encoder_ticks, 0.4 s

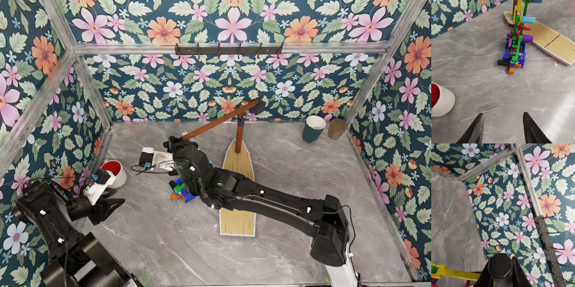R joints 64 118 111 -5 35 -58, 357 193 331, 86 47 -19, 35 -28 89, 20. L joints 48 79 65 -78 56 93, 248 368 208, 58 -58 -58, -71 -70 -1, 45. Camera -107 72 900, 63 -1 -78, -1 -100 0
2778,3394,3310,1989,2446,1383,20,2592,2947,2787,1161,2681,3112,45

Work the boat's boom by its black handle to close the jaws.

2778,3391,3316,1996,2456,1370,5,2592,2947,2787,1161,2681,3112,46
